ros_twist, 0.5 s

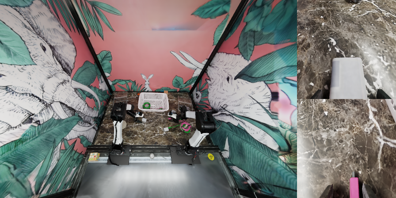R 306 -199 16, 16 65 -74, 97 -24 0, 37. L 299 119 15, -28 -82 -50, -95 32 1, 65. Camera -119 63 900, 63 -1 -77, 0 -100 2

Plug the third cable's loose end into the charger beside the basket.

right_twist: {linear: {x: 0.000, y: 0.000, z: 0.000}, angular: {x: 0.00, y: 0.00, z: 0.00}}
right_gripper: {position: 0.038}
left_twist: {linear: {x: 0.000, y: 0.000, z: -0.001}, angular: {x: -0.01, y: 0.01, z: 0.00}}
left_gripper: {position: 0.066}
